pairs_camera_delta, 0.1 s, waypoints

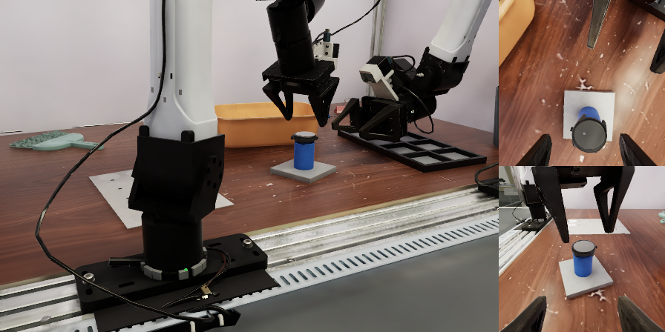R 185 -70 834, -85 31 -42, -50 -26 83, 66. L 96 -88 783, 22 79 58, 78 21 -58, 63. Camera 266, 0 -95 -32

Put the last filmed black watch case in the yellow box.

R: position x=+0 y=+1 z=+0 rotation rx=+0.2 ry=+0.1 rz=+0.1 grip=-1 | L: position x=-4 y=+17 z=-4 rotation rx=-4.4 ry=-0.4 rz=+2.7 grip=+1
